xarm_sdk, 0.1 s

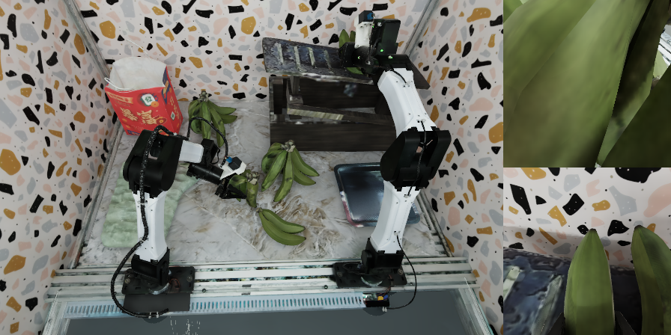R 604 -278 341, 90 17 -40, 14 -98 -11, 35. L 275 51 51, -31 -89 -33, -95 28 15, 60. Camera -179 46 851, 56 -2 -83, -3 -100 0
right.set_servo_cartesian([603.8, -277.8, 340.5, -164.1, -65.2, -6.5])
right.set_gripper_position(320)
left.set_servo_cartesian([275.1, 50.6, 50.8, 156.2, -68.6, -83.9])
left.set_gripper_position(550)

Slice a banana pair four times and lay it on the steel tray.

right.set_servo_cartesian([599.9, -202.4, 337.1, -161.1, -62.0, -6.2])
right.set_gripper_position(255)
left.set_servo_cartesian([275.4, 50.5, 50.6, 156.4, -68.6, -84.0])
left.set_gripper_position(499)
